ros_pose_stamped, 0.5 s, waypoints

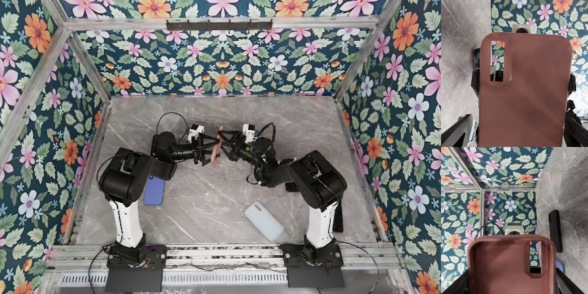R 392 8 164, 55 84 -3, -2 -2 -100, 75. L 353 28 162, 11 -99 -1, 3 -1 100, 94. Camera -121 10 970, 51 0 -86, -1 -100 -1
right_pose: {position: {x: 0.3917, y: 0.0076, z: 0.1643}, orientation: {x: -0.686, y: 0.209, z: -0.196, w: 0.669}}
right_gripper: {position: 0.0745}
left_pose: {position: {x: 0.3527, y: 0.0275, z: 0.1622}, orientation: {x: 0.710, y: 0.052, z: 0.030, w: 0.701}}
left_gripper: {position: 0.0943}

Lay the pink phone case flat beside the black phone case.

right_pose: {position: {x: 0.3917, y: 0.0076, z: 0.1639}, orientation: {x: -0.686, y: 0.211, z: -0.191, w: 0.670}}
right_gripper: {position: 0.0581}
left_pose: {position: {x: 0.3547, y: 0.0281, z: 0.1643}, orientation: {x: 0.707, y: 0.058, z: 0.040, w: 0.704}}
left_gripper: {position: 0.0575}
